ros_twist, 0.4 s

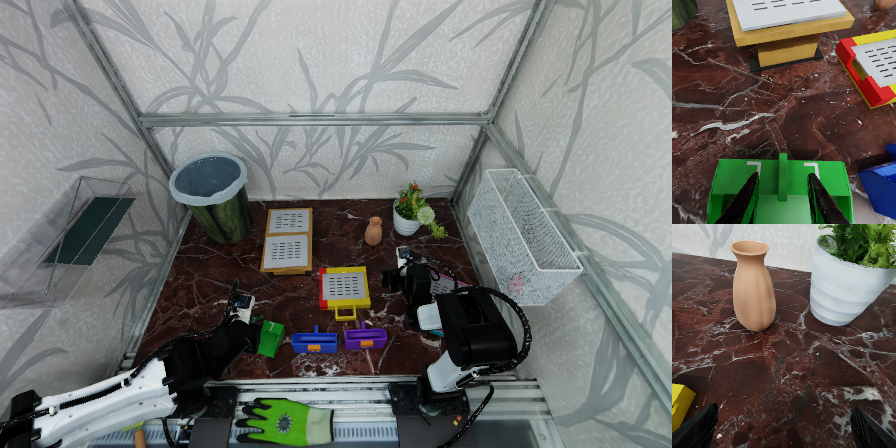R 376 -272 76, 90 7 -42, 12 -99 7, 91. L 183 168 103, 75 -22 -63, -24 -97 5, 34. Camera -116 -58 893, 64 -1 -77, -1 -100 0

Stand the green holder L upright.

right_twist: {linear: {x: 0.000, y: 0.000, z: 0.000}, angular: {x: 0.00, y: 0.00, z: 0.00}}
right_gripper: {position: 0.091}
left_twist: {linear: {x: -0.024, y: -0.003, z: -0.013}, angular: {x: 0.03, y: 0.03, z: -0.10}}
left_gripper: {position: 0.034}
